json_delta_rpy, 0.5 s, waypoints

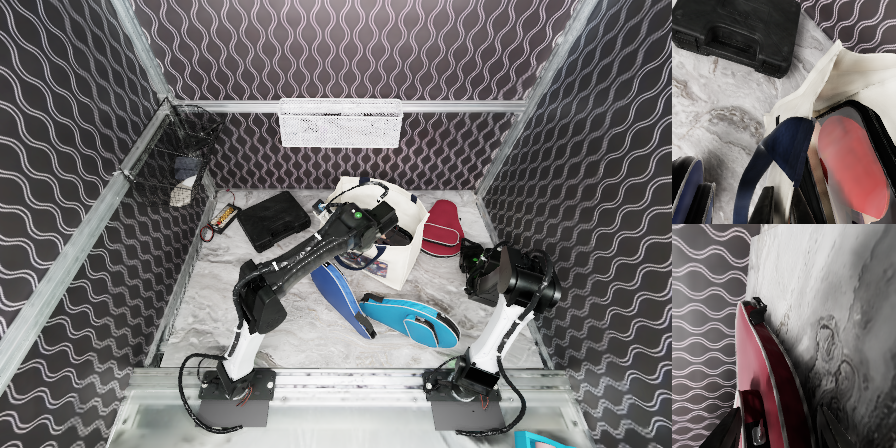R 443 -428 30, 93 -7 -35, -36 -17 -92, 46. L 356 39 234, 63 32 -71, 68 -68 29, 11. Camera -123 38 883, 62 0 -79, 0 -100 0

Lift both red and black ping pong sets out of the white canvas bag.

{"right": {"position": {"x": -35.4, "y": -9.7, "z": 61.4}, "rotation": {"roll": -13.6, "pitch": 7.0, "yaw": 8.0}, "grip": 0.50}, "left": {"position": {"x": 0.0, "y": -0.1, "z": 0.0}, "grip": 0.06}}
